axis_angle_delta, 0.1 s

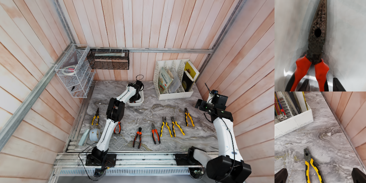R 303 -417 225, 68 -27 -68, -37 -93 0, 89. L 482 90 21, 22 6 -97, 40 -92 3, 31. Camera -121 73 892, 63 -1 -78, -1 -100 1

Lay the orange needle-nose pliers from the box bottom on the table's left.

right position: 0.0 0.0 0.0; rotation: 0.58 0.42 0.70 0.1; gripper: 9.0
left position: -0.1 -0.1 -0.1; rotation: -0.18 0.98 -0.07 0.4; gripper: 0.0
